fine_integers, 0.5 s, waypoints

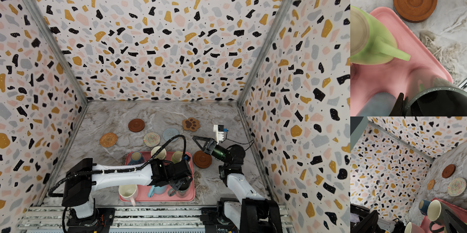R 266 -172 251, 52 85 11, 47 -17 -87, 91. L 146 -89 100, 32 -30 -90, -66 -75 1, 10. Camera -137 -56 886, 65 -2 -76, -1 -100 2
26650,-17196,25117,-15194,247,-8593,9059,14619,-8895,9961,27197,-10231,6172,1024

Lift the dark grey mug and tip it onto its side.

26656,-17200,25129,-15192,249,-8611,9197,14749,-7409,14208,27196,-8824,5583,0
